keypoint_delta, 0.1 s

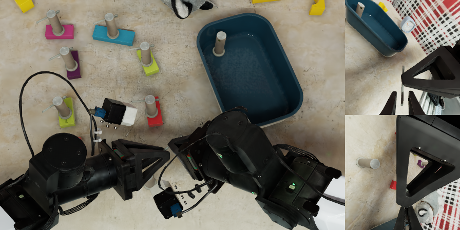R 5 707 217, -65 63 43, -41 -77 49, 3. L -25 715 203, 87 33 37, 49 -64 -59, 15. Camera 853, 0 93 36, 100 0 0

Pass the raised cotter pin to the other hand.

R500500500498497502502503498 L501500501500497502500497502
